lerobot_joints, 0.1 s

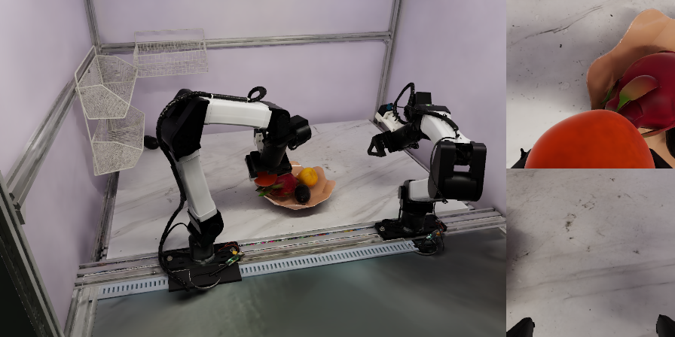R joints -20 37 37 -49 -25 -26, 215 -296 157, 68 22 -70, 30 -96 -1, 90. L joints -69 79 61 -65 -29 -72, 166 98 133, 48 7 -88, 10 -99 -2, 74. Camera -787 325 742, 84 -17 -51, -20 -98 0
{"right_j1.pos": -19.6, "right_j2.pos": 37.3, "right_j3.pos": 36.8, "right_j4.pos": -49.5, "right_j5.pos": -25.3, "right_j6.pos": -26.4, "right_grip.pos": 97, "left_j1.pos": -69.1, "left_j2.pos": 78.8, "left_j3.pos": 61.4, "left_j4.pos": -64.6, "left_j5.pos": -28.5, "left_j6.pos": -72.0, "left_grip.pos": 80}

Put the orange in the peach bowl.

{"right_j1.pos": -19.7, "right_j2.pos": 37.6, "right_j3.pos": 35.7, "right_j4.pos": -48.2, "right_j5.pos": -23.2, "right_j6.pos": -25.4, "right_grip.pos": 98, "left_j1.pos": -71.1, "left_j2.pos": 82.4, "left_j3.pos": 63.1, "left_j4.pos": -60.6, "left_j5.pos": -24.1, "left_j6.pos": -64.3, "left_grip.pos": 72}
